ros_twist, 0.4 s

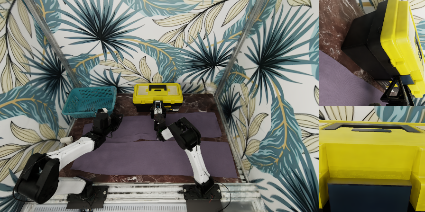R 513 -71 121, 100 1 -1, 1 -100 4, 60. L 389 156 176, 85 -35 -38, 20 -46 87, 0. Camera -120 -61 891, 63 -2 -77, -1 -100 1

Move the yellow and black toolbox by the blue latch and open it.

right_twist: {linear: {x: 0.000, y: -0.003, z: -0.001}, angular: {x: 0.00, y: -0.01, z: 0.00}}
right_gripper: {position: 0.050}
left_twist: {linear: {x: 0.000, y: 0.000, z: 0.000}, angular: {x: 0.00, y: 0.00, z: 0.00}}
left_gripper: {position: 0.000}
